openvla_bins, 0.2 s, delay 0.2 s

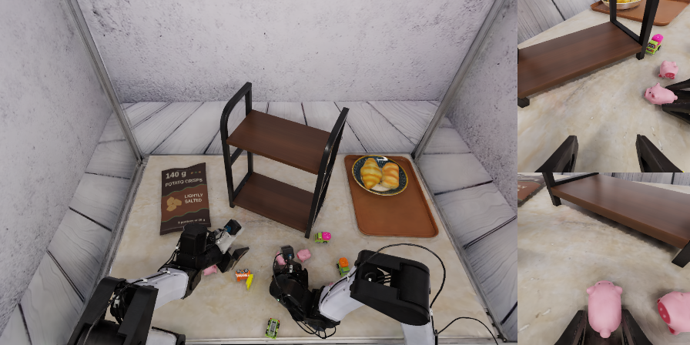R 75 282 926, -19 -37 91, 98 -16 14, 31. L -59 212 896, 67 -12 74, 63 62 -47, 52. Camera 893, 0 -67 -74

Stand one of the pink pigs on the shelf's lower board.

128 128 126 127 129 127 50 139 140 110 131 155 145 152
